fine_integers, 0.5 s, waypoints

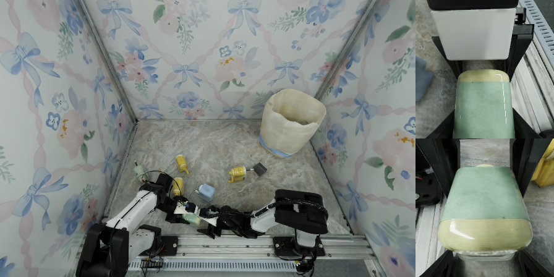R 95 103 19, 17 83 -53, 98 -20 -1, 76. L 108 161 62, -15 -68 -72, -98 22 -1, 54. Camera -123 75 882, 63 0 -78, 0 -100 0
9549,10253,1897,-17956,-14537,-9888,7566,10766,16088,6214,15399,-19333,6313,5407

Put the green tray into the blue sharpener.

9399,10390,2143,-17833,-14478,-9953,7622,10776,16187,6176,15550,-19206,6118,3988
